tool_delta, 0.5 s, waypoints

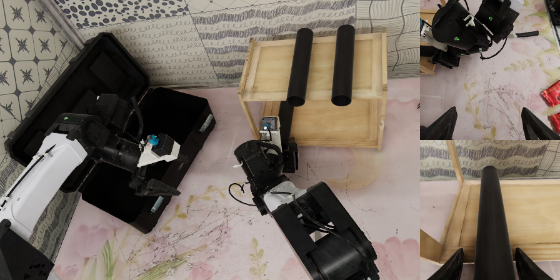R -72 825 538, 23 42 88, 97 -1 -24, 63. L -281 660 389, 69 71 -15, -20 -1 -98, 76. Camera 866, -25 79 56, 95 30 0

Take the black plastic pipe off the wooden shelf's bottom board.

R499501504501499499499 L500500500500500500499
